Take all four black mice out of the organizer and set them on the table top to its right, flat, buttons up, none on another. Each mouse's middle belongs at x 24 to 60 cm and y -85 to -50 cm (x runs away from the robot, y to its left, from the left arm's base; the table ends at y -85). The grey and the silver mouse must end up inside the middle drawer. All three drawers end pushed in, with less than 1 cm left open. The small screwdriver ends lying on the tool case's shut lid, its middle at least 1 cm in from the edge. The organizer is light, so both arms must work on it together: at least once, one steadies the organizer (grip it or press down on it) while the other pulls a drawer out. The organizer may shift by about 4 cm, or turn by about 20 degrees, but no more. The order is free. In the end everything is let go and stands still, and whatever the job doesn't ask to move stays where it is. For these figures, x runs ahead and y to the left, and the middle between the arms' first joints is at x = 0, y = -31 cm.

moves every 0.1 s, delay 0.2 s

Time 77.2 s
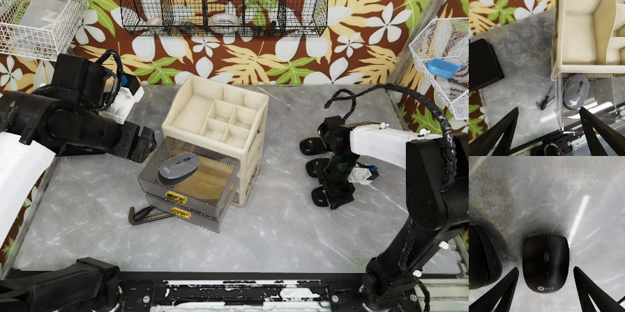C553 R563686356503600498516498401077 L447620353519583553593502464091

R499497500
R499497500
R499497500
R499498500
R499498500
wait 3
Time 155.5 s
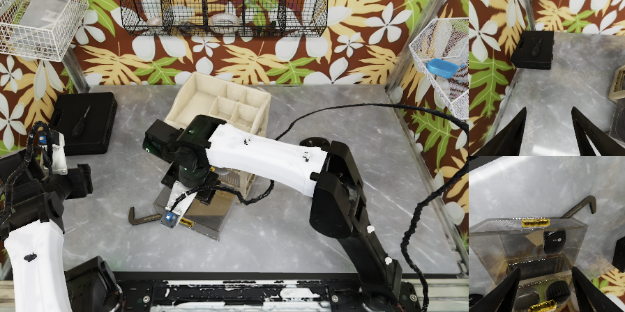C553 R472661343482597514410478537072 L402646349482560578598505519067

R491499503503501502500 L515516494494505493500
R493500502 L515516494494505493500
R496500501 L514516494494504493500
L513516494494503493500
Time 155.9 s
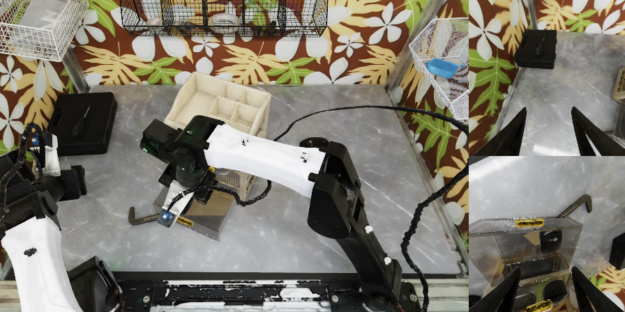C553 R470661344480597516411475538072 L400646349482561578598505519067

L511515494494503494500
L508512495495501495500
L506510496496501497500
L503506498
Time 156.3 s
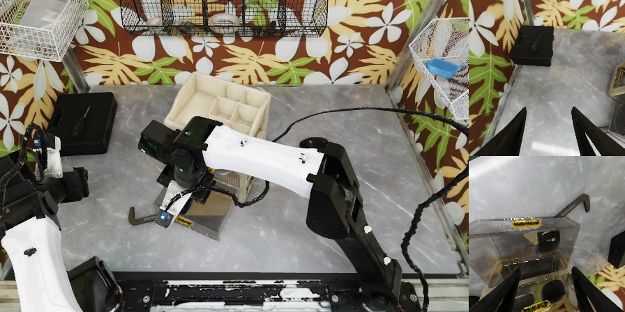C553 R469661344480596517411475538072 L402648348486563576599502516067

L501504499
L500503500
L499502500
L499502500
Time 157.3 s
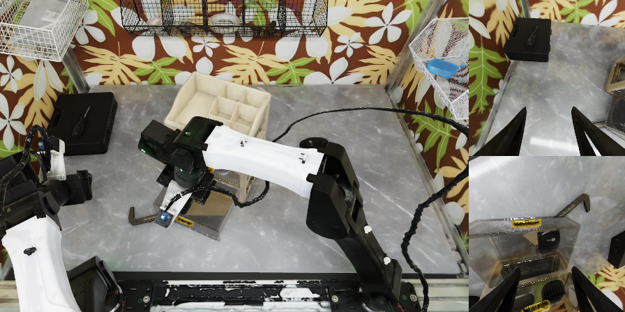C553 R469661344480596517411474538072 L404650347489566574599500515067

L498499500
R498510503
R495521506
R491534509501500498500
R492543511501501497500
R494537509501501497500
R496530508
R496522507
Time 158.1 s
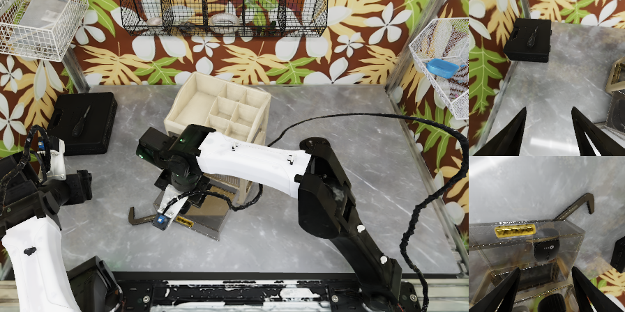C553 R466669346481597517411475538072 L404650347488566575599500515067

R498517506
R499520505
R500521504
R500521504
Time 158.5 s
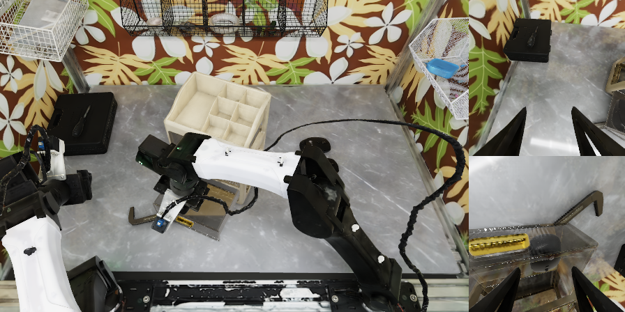C553 R464674347480596518411474538072 L404650347488566575599500515067

R502518503
R502517503
R503516502
R503517502
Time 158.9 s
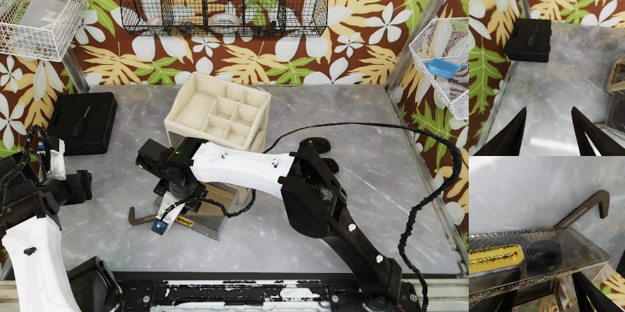C553 R463677348480596518411474538072 L404650347488566575599500515067

R503518502
R504516502
R504513502
R505510502
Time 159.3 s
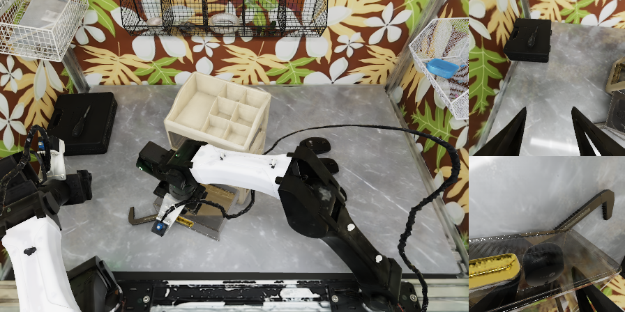C553 R463680348480596519411474538072 L404650347488566575599500515067

R505509502
R505509501
R505509501
R504508501
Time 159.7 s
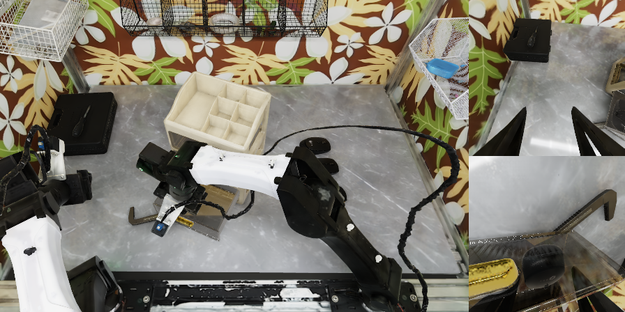C553 R463681348480596519411474538072 L404650347488566575599500515067

R503505501
R502504500
R502504500
R502504500
R501504500
R501504499
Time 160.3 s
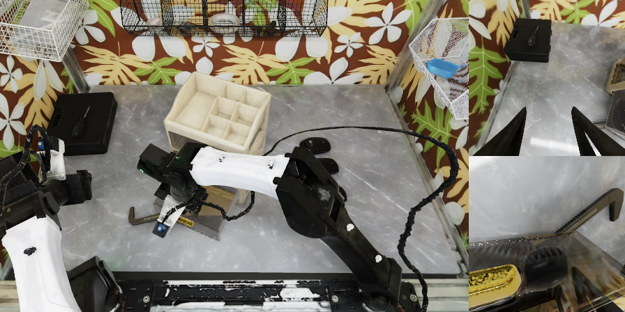C553 R463682348481596519411475538072 L404650347488566575599500515067

R501504499
R501504499
R501504499
R501504499
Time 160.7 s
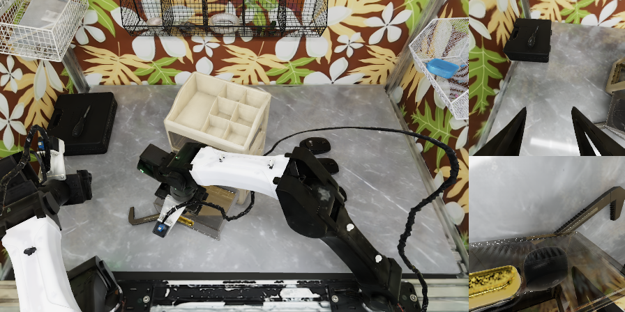C553 R463682348481596519411475538072 L404650347488566575599500515067

R501504499
R501504499499500499460
R501504499499500499460
R501502499499500500460
R501502498499499500460
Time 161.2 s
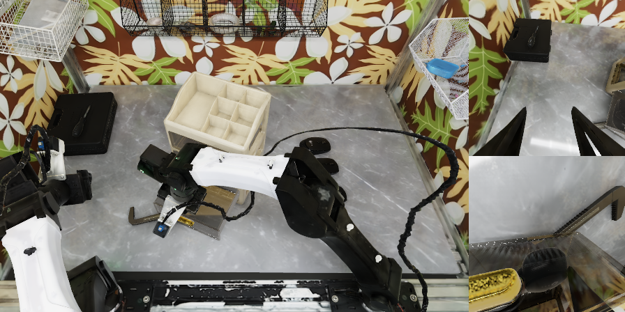C553 R463682348481596520411475538060 L404650347488566575599500515067

R501502499499499500460
R501502499
R501502499
R501502499
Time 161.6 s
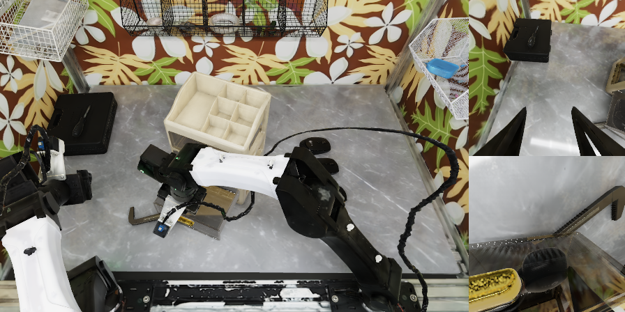C553 R463682348481596520411475538060 L404650347488566575599500515067

R501502499
R501502499
R501502498
R501502498
R501502499
R501502499
R501502498
R501495500
R502487501
R503477502
R502467503
R500454502 L510502498499500499500
R497445501 L519505497498501499500
R495438495501499503490 L535510492496503497500
R495438490 L544516487493502495500
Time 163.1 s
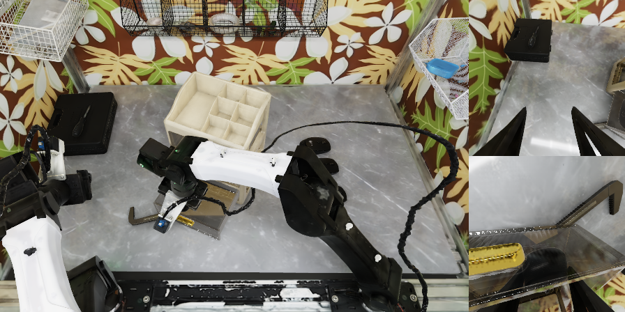C553 R464677350483597519411477538060 L404650347488566575599501515067

R510447474498498498490 L546517482492502495500
R524455459496497495490 L543518479491501496500
R547467446493497489490 L537518477492500497500
R560462444493497489490 L533517476493500498500
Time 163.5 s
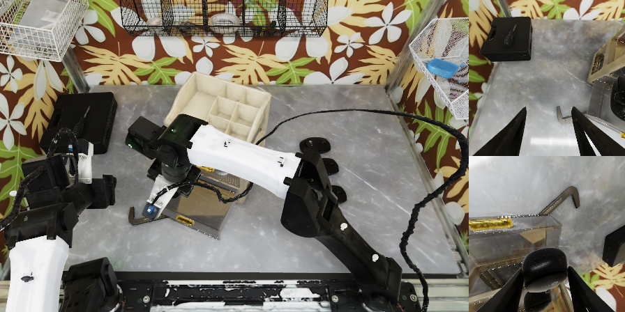C553 R462663349480596520411474537060 L421651346498567574600500502067

R570454456494501493490 L528515476495500499500
R575454467495504496490 L525515477497501500500
R578460482496508497490 L523514479499502501500
R578467492497511498490 L522514480500502502500
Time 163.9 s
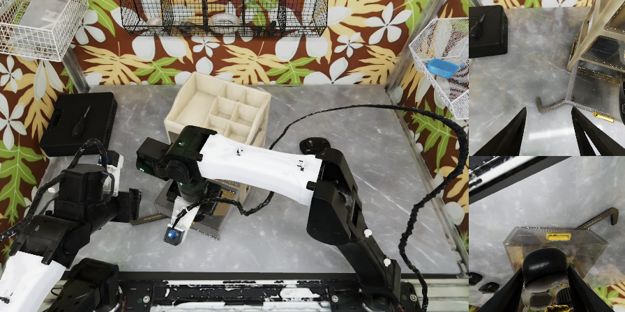C553 R480661333497599511407493536060 L436655339509570571599499489067

R578473506498516499490 L520514481502503502500
R577477514500519499490 L519514482504503501500
R573479522502522501490 L518516483507503500500
R570482528504524501490 L520517484508503499500
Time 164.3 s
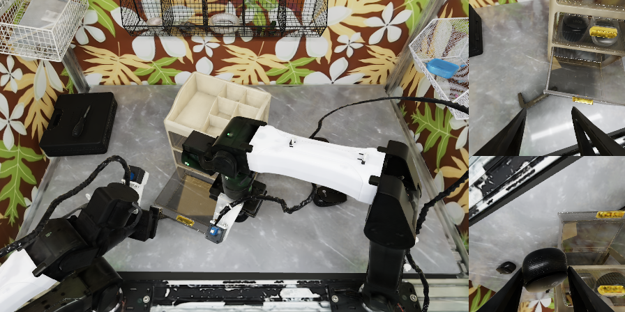C553 R505656333505600507412501547060 L449659332519570569596500473067

R566485536506526502490 L523520486510503497500
R561487542508527503490 L526521489512502493500
R554489550510527504490 L524517504511499493500
R549491554511526504490 L521510518509496492500
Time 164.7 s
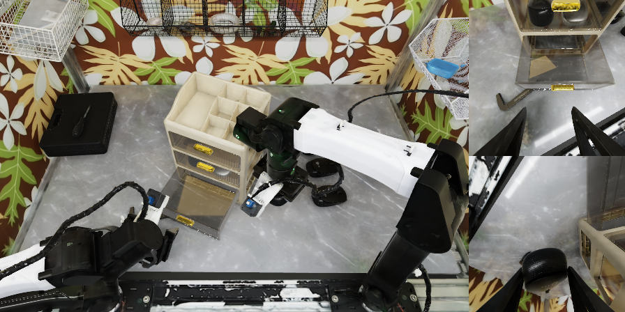C553 R529656343509599505429503570060 L459667324529567568591503458067

R543493560513524504490 L519499533507494491500
R538496563513522504490 L523495537507498493500
R532500569513519504490 L528493538506502494500
R526499575514518505490 L532493538507505495500
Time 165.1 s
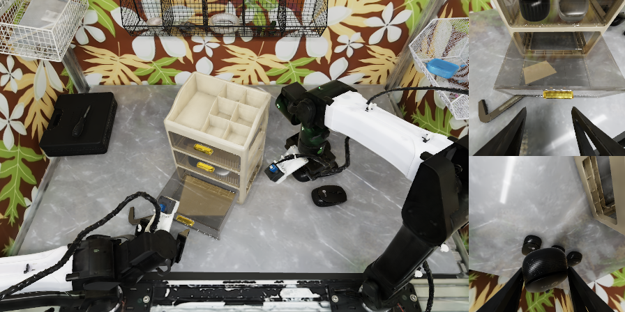C553 R547658360509599508454497589060 L463673329528561574593503463068

R520496580516515505490 L533490540508506493500
R516495581517513505490 L534487540509506492500
R511496581517511505490 L534483541510506491500
R509496580516509505490 L535478543511506490500
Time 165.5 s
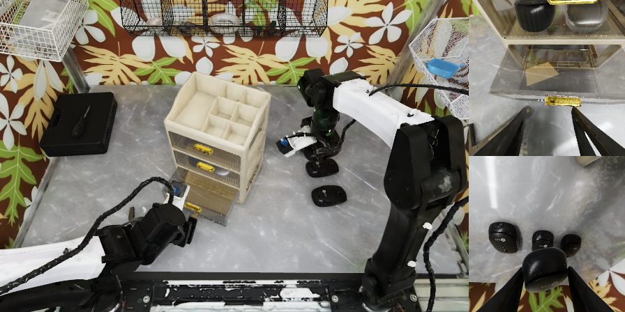C553 R557665381510599513473490596060 L467676341525561575593505464068

R506496580516508505490 L534474542512505489500
R504495580516507505490 L533471539512504488500
R503498572514506504490 L528473531511504490500
R501501564513505504490 L524476527509503491500
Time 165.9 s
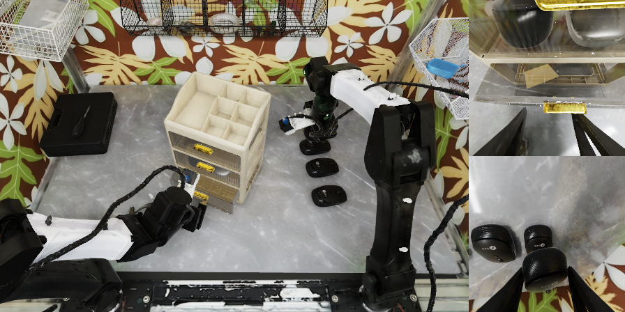C553 R561672404509597521483481597060 L472678351528559576592505462068

R500507540508504503490 L519478520508502492500
R498509523505502503490 L515481514507501493500
R497505512503501503490 L512483509506501494500
R496500511503501502490 L510485507504501495500
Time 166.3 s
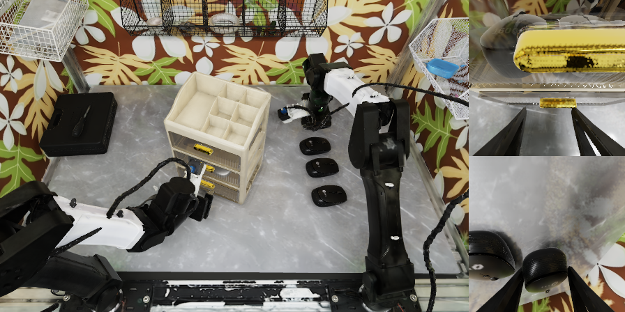C553 R563681420509596526488475596060 L477676357531554578592504460068

R496497509503501502490 L509486506504501496500
R497496509502501502490 L507489505503501497500
R496492509503501502490 L505492503
R497496508 L503497501
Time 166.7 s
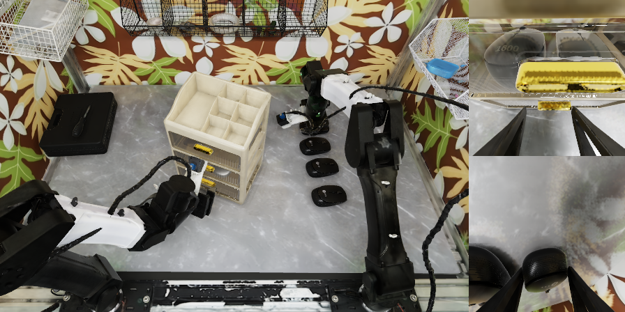C553 R563687421509597524488477597060 L478673359533551579592502460068

R497495505 L502498501
R497495505 L502498501
R497493503501500502520 L502498501
R497490502500500502520 L502498501
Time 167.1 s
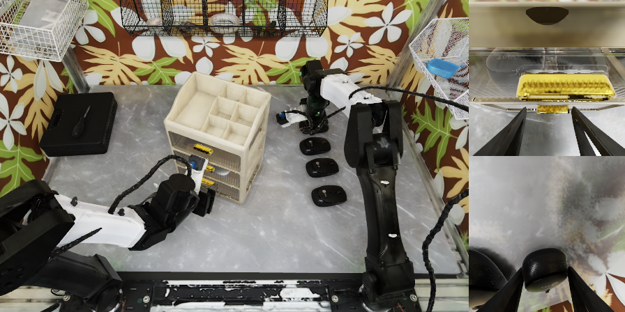C553 R563687422509596525489476596060 L479672359534550580592502460068

R497490502500500502518 L501498501
R497493498
R497493498
R497493498
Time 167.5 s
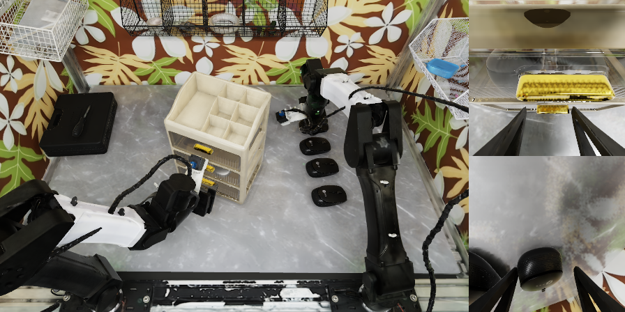C553 R562687424509596527489474596078 L479672359534550580592502460068

R498493498
R497493498
R498493499
R498493500
R499493502
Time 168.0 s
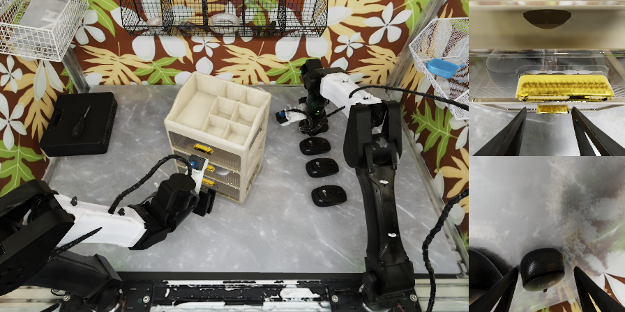C553 R562687423508597525489476596078 L479672359534550580592502460068

R499493504
R500493504503501500500
R500493504
R500495503
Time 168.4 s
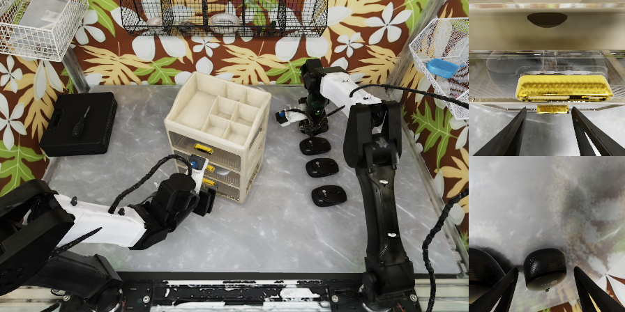C553 R562686422507597524489477597078 L479672359534550580592502460068

R500495502
R500495501
R500495501
R500496501
R500496501
R500496501
R500496501
R501496500
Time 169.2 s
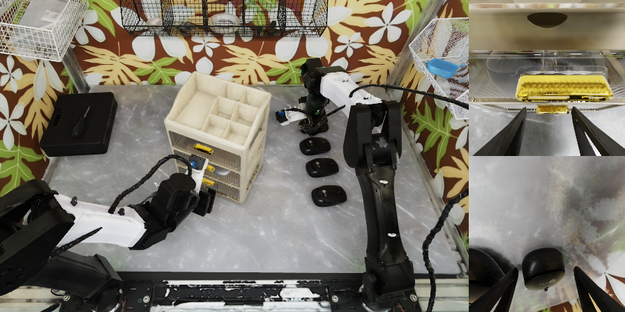C553 R562686423507597524490477597078 L479672359534550580592502460068

R501497500
R501497500
hold
hold
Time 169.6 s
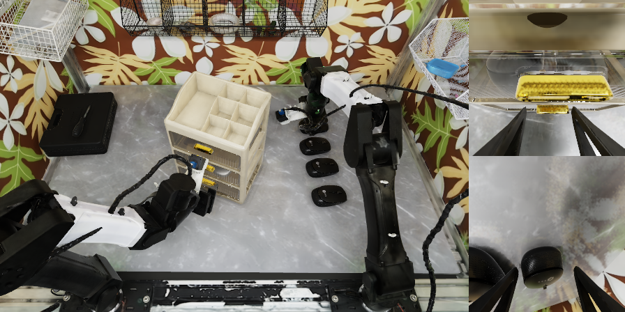C553 R562685423507597525490476596078 L479672359534550580592502460068

R500502499
R500502499
R500502499
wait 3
R499491497 L497498492
R498482495 L493497483
R498469490 L488495473
R497457486 L481502465497499503500
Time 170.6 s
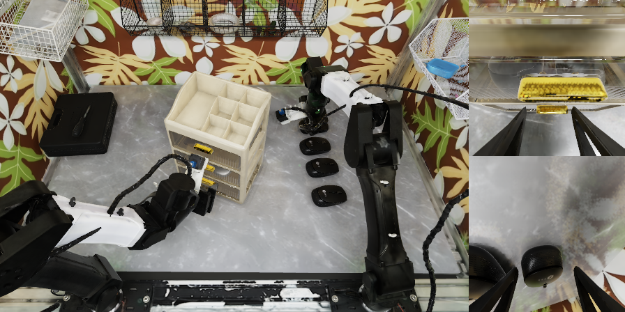C553 R562685423507596525490475596078 L479670359535548581591501460068

R496446475 L476510462492498507500
R495441464 L473514464490497510500
R495442454 L471514464489496512500
R496449450 L470512464488496514500
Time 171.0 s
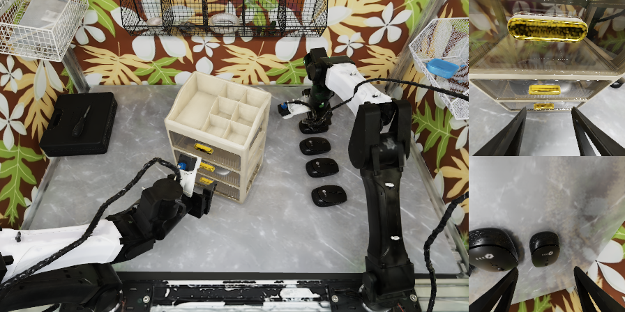C553 R562673419507596527490474596078 L479657352542537583590496457068

R497464457497500500500 L472511468489496514500
R498477465496500499500 L473510472490495514500
R499493477495500499500 L476521481490495514500
R499502487495500499500 L480530489490495515500
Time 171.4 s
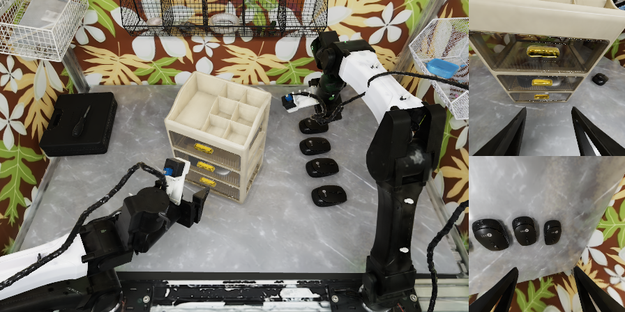C553 R561654406506595530490471595078 L475648343543536583589494456068

R499506492495500499500 L482532495492495513500
R499506495496500499500 L486527496493496511500
R498506496497500499500 L488523497494497509500
R498505497 L489522497495497509500
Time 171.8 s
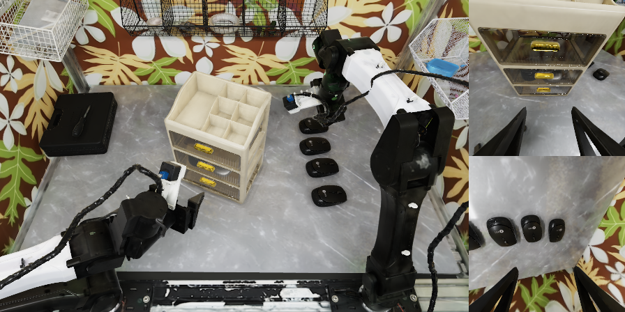C553 R561652402507596528490473596078 L473649339541541581590496457068

R498505498 L491519497496498508500
R499505498 L493516498497498506500
R500504499 L495511498498499504500
R500504500 L497508498498500503500
